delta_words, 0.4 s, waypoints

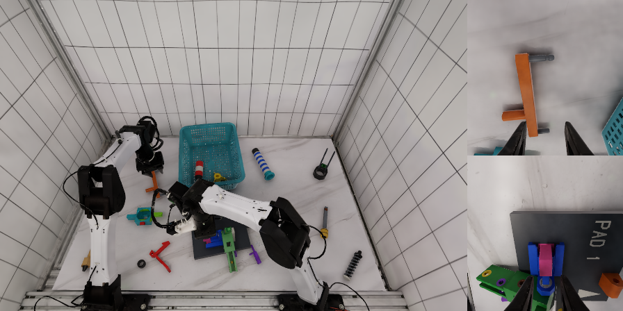R -92 789 329, 0 100 0, -21 0 98, 28. L -321 815 596, 7 100 6, 94 -8 32, 37. Camera 886, 0 76 65, 100 0 0

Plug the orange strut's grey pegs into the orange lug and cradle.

R open 1 L left 17 down 11 near 10 tipnear 3 ccw 3 tipleft 4 open 1
